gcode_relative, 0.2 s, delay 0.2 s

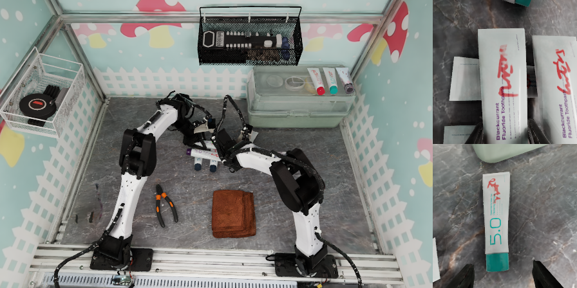R 411 -107 62, 62 -28 -73, -39 -92 2, 56. L 457 58 38, -13 -58 -80, -99 0 16, 33. Camera -167 -17 970, 56 2 -83, 3 -100 0

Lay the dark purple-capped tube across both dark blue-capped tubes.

T2 G91 G1 X-0.1 Y-0.5 Z-0.1 A0.1 B0.2 C0.0 S43.7
